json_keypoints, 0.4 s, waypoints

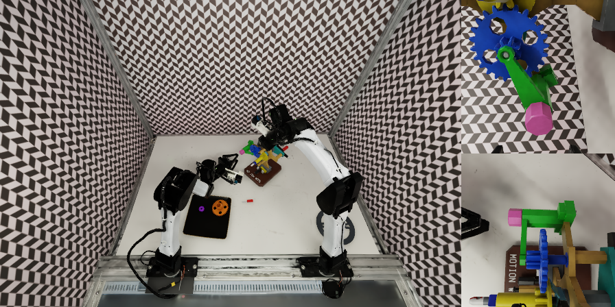R 455 -73 243, 44 37 -82, 70 -71 5, 21. L 457 45 124, 68 -73 -4, -2 4 -100, 42. Camera -120 56 881, 63 1 -78, 0 -100 -2
{"right": {"points": [402.1, -117.1, 340.8, 440.4, -58.0, 241.5, 469.1, -87.2, 243.6]}, "left": {"points": [375.8, 132.6, 129.3, 456.6, 45.8, 93.2, 458.1, 43.6, 154.9]}}

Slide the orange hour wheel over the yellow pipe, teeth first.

{"right": {"points": [366.2, -118.0, 339.7, 411.0, -59.1, 243.0, 439.9, -88.1, 247.5]}, "left": {"points": [372.1, 127.0, 135.7, 451.5, 41.1, 92.6, 458.8, 40.6, 159.2]}}
